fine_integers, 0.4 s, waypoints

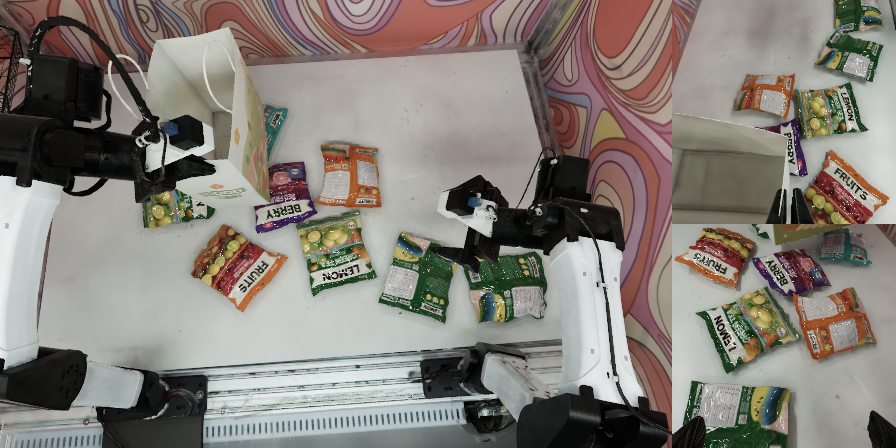R 248 -236 205, 32 72 -62, 94 -34 10, 93. L 316 127 324, 15 -72 -67, -99 -8 -13, 3. Camera 31 -43 890, 31 -2 -95, -7 -100 0
24814,-23621,20453,-20079,-14778,-10574,9299,31581,12741,32386,18061,-17597,9203,343

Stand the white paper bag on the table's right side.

26936,-21178,25134,-19893,-14915,-10200,8842,27228,9540,32070,17809,-17938,8449,0
